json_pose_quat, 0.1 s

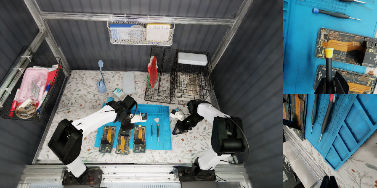R 213 -206 79, -25 61 -76, 27 -71 -65, 0. L 251 46 98, 2 -32 -95, -99 -13 3, 8. Camera -95 23 932, 57 -4 -82, -3 -100 3
{"right": {"position": [0.213, -0.206, 0.079], "rotation": [0.342, -0.921, -0.175, 0.069], "gripper": 0.000}, "left": {"position": [0.251, 0.046, 0.098], "rotation": [0.117, 0.743, -0.649, 0.114], "gripper": 0.008}}

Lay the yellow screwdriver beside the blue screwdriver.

{"left": {"position": [0.258, 0.007, 0.092], "rotation": [0.089, 0.860, -0.482, 0.144], "gripper": 0.000}}
